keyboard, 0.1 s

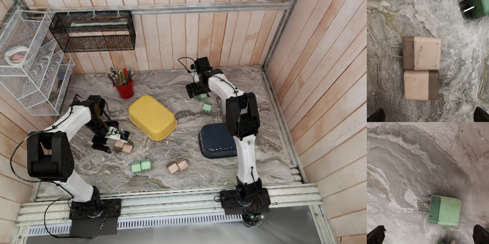R 68 865 718, -15 88 46, 93 -3 37, 92. L -325 881 435, 19 98 -6, -21 -2 -98, 92. Camera 948, -1 85 52, 100 1 0

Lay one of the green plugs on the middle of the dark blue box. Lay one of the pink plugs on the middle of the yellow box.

R> d1 f1 w2 e1
